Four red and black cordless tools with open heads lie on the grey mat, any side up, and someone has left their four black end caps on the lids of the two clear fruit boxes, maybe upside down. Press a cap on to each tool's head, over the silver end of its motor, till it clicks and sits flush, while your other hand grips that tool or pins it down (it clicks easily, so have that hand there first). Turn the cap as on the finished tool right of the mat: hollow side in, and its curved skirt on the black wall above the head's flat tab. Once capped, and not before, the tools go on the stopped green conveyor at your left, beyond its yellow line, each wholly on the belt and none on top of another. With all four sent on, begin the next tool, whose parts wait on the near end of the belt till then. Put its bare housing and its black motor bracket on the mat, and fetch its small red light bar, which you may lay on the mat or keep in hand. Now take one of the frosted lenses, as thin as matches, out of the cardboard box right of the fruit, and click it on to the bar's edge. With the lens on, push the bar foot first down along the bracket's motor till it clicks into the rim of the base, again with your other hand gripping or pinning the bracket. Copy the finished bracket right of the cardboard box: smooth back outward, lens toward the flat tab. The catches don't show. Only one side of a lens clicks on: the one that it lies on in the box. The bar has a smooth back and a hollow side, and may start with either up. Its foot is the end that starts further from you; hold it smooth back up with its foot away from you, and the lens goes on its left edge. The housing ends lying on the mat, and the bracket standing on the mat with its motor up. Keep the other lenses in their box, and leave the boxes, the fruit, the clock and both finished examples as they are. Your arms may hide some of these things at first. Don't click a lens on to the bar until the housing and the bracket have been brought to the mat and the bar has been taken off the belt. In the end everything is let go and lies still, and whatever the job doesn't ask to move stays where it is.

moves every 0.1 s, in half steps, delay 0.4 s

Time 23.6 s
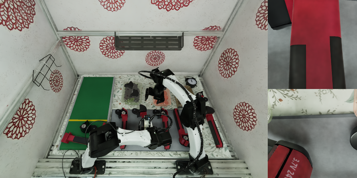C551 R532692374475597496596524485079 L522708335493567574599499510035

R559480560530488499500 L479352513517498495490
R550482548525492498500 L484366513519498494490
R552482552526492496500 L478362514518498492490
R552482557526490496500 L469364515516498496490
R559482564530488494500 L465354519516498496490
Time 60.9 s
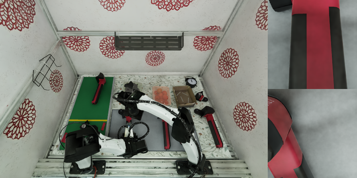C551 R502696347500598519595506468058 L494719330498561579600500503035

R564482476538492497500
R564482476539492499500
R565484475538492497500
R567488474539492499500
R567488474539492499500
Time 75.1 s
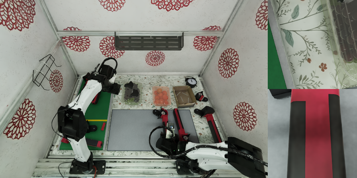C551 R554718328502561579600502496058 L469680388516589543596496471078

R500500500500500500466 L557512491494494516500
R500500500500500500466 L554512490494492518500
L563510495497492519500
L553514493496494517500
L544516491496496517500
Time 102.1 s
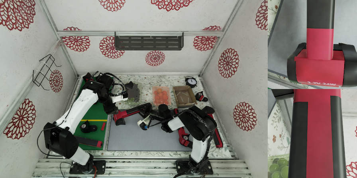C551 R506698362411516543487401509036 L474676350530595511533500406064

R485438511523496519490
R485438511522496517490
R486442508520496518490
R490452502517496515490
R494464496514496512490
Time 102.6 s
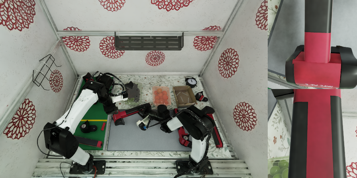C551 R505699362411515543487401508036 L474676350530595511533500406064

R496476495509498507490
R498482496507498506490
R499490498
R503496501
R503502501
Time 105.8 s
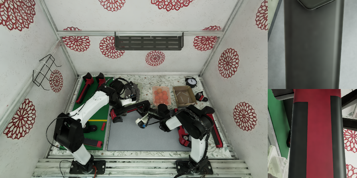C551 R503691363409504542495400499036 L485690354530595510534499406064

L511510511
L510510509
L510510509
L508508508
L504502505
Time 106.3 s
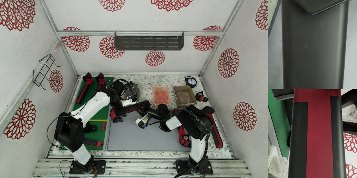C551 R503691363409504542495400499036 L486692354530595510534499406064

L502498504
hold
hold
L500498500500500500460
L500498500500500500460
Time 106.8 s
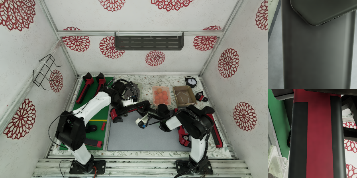C551 R503691363409504542495400499036 L487694355530595510534499406064

L500498500500500500460
L502498499499500498467
L502498499499500498467
L502498499499500498467
hold
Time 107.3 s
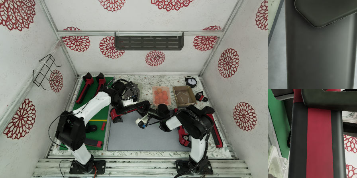C551 R503691363409504542495400499036 L487694355529595510534500406033

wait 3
R500500500500500500514 L500500500
R500502500499500498514
R500502500499500498513
R500512500
R522512491
R545512479
R567514468484504498500
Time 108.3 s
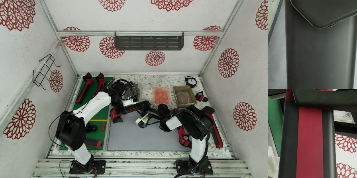C551 R503690363409503542496400497048 L487694355529595510534499406033

R577518466473508498500 L497502503
R562520472465510499509 L480476508502494506490
R545526479461510499509 L461452516504488509490
R535538485456510499506 L450428521505482511490
R534562488446510496500 L437426535506474510490
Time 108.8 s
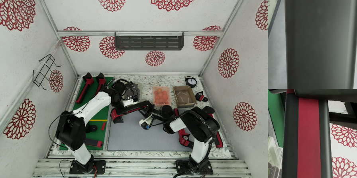C551 R510689360411503545496400499048 L488694355532594509533498406033

R535574490443512493500 L425438538506470510490
R536572492443514493500 L413458532503468512490
R536568492443516493500 L407468532502466514490
R536570492441518494500 L410468533504466514490
R536574492440518492500 L416470537505466513490
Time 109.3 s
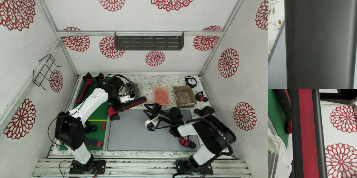C551 R519683355413503549502401511057 L481686358526596512541500409033

R536578492439518493500 L415476540505466513490
R537580491439520493500 L413480540506464515490
R537582489440520492500 L412480539504466516490
R538582488441520494500 L410478539506466515490
R538582488439520495500 L409478542506464515490
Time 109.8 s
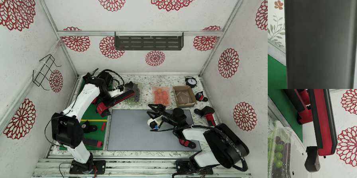C551 R524682354417510555508405529057 L464683364516597516559503420033

R538582488441520494500 L410480539506464515490
R537580485441520494500 L408484540504464516490
R537580485441520494500 L408484538502464516490
R537578485441522494500 L408486538502466516490
R537578485442522496500 L407488536503466518490
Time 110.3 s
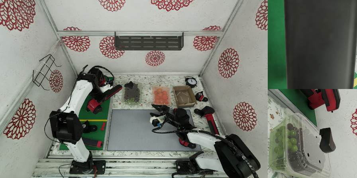C551 R530683353422518560515412546057 L447682371505598518575508434033

R536574483442522496500 L406492535503464518490
R537570485445522497500 L405494533503464518490
R537566485446522496500 L408508534503466518490
R535560485446524496500 L410520533503466518490
R533554486449524497500 L412530534503468518490
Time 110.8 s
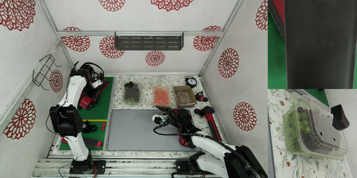C551 R535686351429528565524424560057 L431682378495598517587513452033

R526548489457518496500 L437514531507476517490
R528550489457518496500 L455526527510484513490
R531550487455520497500 L472538522512490512490
R533546486456522499500 L479552517510494509490
R536542483452528500500 L483556511508496510490
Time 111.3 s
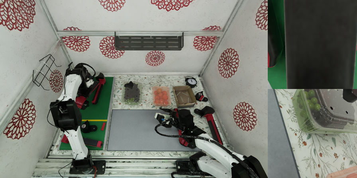C551 R540688349436539567535437570057 L416689382485598510593517469033

R542544481448532500500 L484546518510496509490
R545546479444536501500 L483524522513496510490
R551548477442538500500 L482504520513496510490
R552552474440540501500 L484494518510496509490
R552552470440540501500 L484492513508496508490
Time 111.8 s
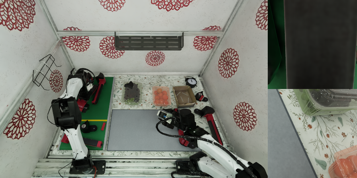C551 R545690348443547568546450573057 L414701382483598509594519472033

R552550468442542500500 L486492508506496508490
R553550467444542500500 L485492506506496508490
R553548467446544501500 L487492505503496507490
R555546466446544501500 L490492502502498506490
R555544464446546501500 L494492500
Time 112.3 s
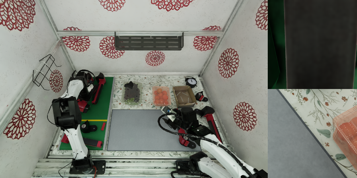C551 R552691347456559567565469570057 L414704384483598513594520473033

R554542463447546498500 L496494502
R555544460447546498500 L498494501
R557546459447546498500 L500494500
R559544458448548495500 L500494500
R556542457450548495500 L500494500
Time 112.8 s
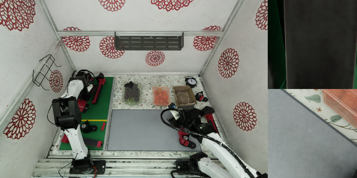C551 R560692345470571564582486555057 L412704385479597513594524474033

R551540457455546495500 L500494500
R550538458456542494500 L500494500
R546534459460536493500 L501494502
R533530465467526494500 L500494500
R529528466469520493500 L500494500
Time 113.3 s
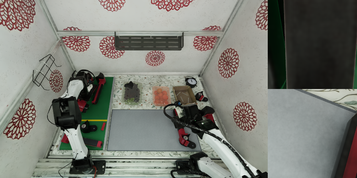C551 R568694342484581556595497532057 L412704385479597513594524475033

R527528465469520493500 L500494500
R529526466469520493500 L500496500
R529526466469522493500 L501494502
R529526466471520493500 L501496502
R524524469473514492500
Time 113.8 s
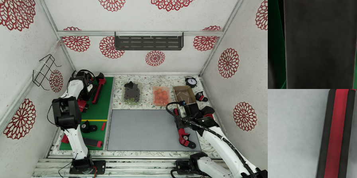C551 R574695340493587550599500514057 L412704385479597513594524475033

R518524471475510493500
R515522472477506492500
R513520473478504494500
R513520473478502494500
R511520474478502494500
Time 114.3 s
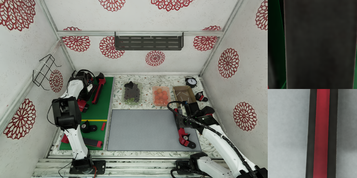C551 R577696339499589546600500504057 L412703385479597514594524475033

R509518475481500495500
R506514478485500495500
R506508482490500498500
R502504490
R501502497
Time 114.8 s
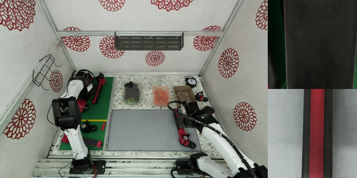C551 R578697338501591541600499501057 L412703385479597514594524475033

hold
hold
hold
hold
R500518526 L500508500
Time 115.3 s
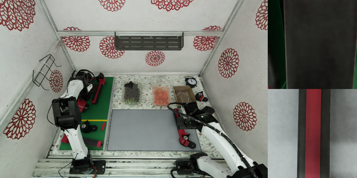C551 R578699335502593536600497501057 L412703385479597514594524475033

R501536549 L500520500
R499550572504502500500 L501530502
R496536558507500501500 L501530497
R493540551510498502500 L501528493
R496540543510498502500 L501524493
R497554536 L501520493
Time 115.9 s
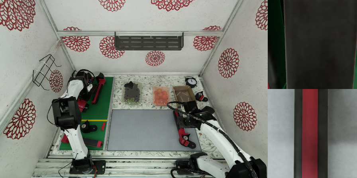C551 R579702339503594534600497500057 L412703386479597515594524475033

R497554529 L501520493
R497540523 L501520491
R495534519505498502500 L501518493
R496532512 L501518493
R496532506 L501518493
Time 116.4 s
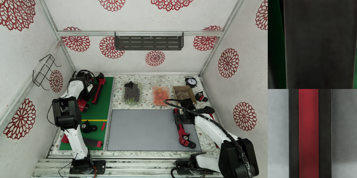C551 R579710348504593535600496498057 L412705386479596516594525475033

R497532503 L501518493
R497530503 L501516493
R498532501 L501516493495500498490
R497530499 L501514491495500498490
R498526496 L501514491493500499490
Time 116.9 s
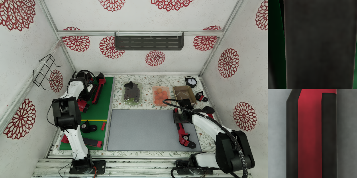C551 R579714352504593538600497498057 L412705386478596517594525475033

R498520494 L501512491493500499490
R499518492 L502512490493498499490
R498516490 L501512491493500499490
R497518488 L501512491493500499490
R497518488 L501512493
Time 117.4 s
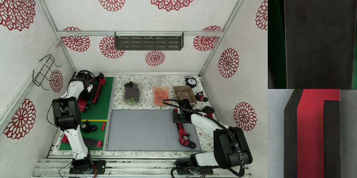C551 R579717354504592538600497498058 L412705386478596517593526475033

R497516488 L501510493
R498508494 L501510493
L500510494
L500510494
L501510493
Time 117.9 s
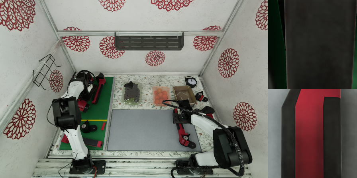C551 R579718353504593538600497498057 L412705386478596517593525475033

L501510493
L501510493
R499500498500500500460 L501510493
R501500497500500500460 L501510493
R502500499500500500461 L500510494
R501500497500500500466 L501510493
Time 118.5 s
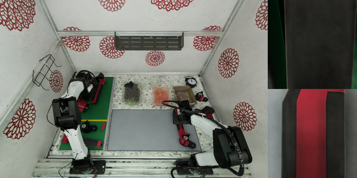C551 R579719353503593538600497499058 L412705386478596517593525475033

R501500497500500500466 L501510493
R501500497500500500466 L501510493
L500510494
L500510494
L501510493
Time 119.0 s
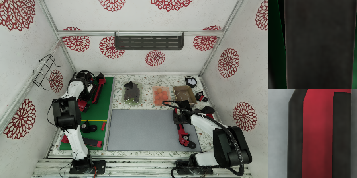C551 R579719353502593538600498500035 L412705386478596517593525475033

L501510493
L500510494
L500510494
L501510493
L501510493
L500506496497500499514
R499498498 L500502500500500500514
L500502500500500500513
L502494506
R499472498 L507466501
R499446498 L512442497
R498402501 L518402497509500501519
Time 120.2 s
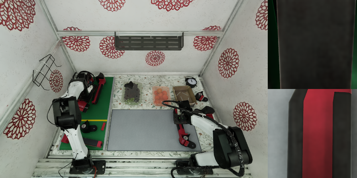C551 R579719353502592538600498500036 L412707385479597515594524475045

R496362512 L523362493513498499519
R492332523510502502490 L523328497523498499511
R494376516510502502490 L522350502526498500500
R494384500 L523344499532498500500
R494384492499502503490 L523344497533498497500
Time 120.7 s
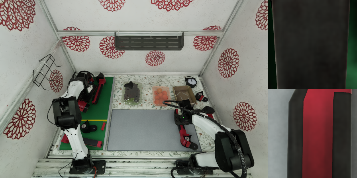C551 R579713350503594534600497500036 L412705384480597512594523475059

R491352499 L524328501538498497500
R490378508507502506490 L521354504536498498500
R478386509509506511490 L532362498539496490500
R468396507506510519490 L542376491542492482500
R450390521514514529490 L552388494546490475500
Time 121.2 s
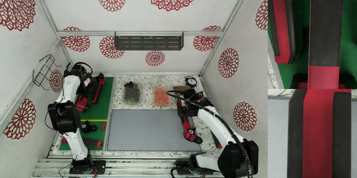C551 R578690353502593538600498499036 L414683383480596519595524479064

R437390537523516536490 L557392496551488470500
R442424528520512533490 L549412499544492475500
R440440533520514537490 L552430505542492472500
R433440543524516542490 L557440511543492467500
R420432557531516550490 L564446508544490460500
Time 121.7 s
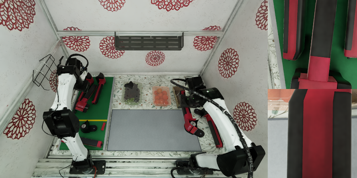C551 R575668356498590544600505494036 L418667382486593534597519488064

R411426567536514556490 L568436508547490457500
R409428572538514560490 L572432511550492453500
R408434571534512562490 L573434513549492451500
R405438568533510564490 L574440512547494450500
R403434568534506566490 L575442514544496449500
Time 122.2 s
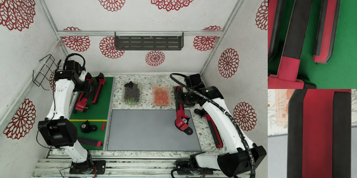C551 R565663359485585551596525487036 L426665378500590544600501498064

R402432571535504568490 L575442514543498447500
R400426572535502570490 L577442514541500446500
R396424573534498571490 L578444511539502447500
R394422572532496573490 L580442510538504445500
R393420570531492574490 L579444508536506446500
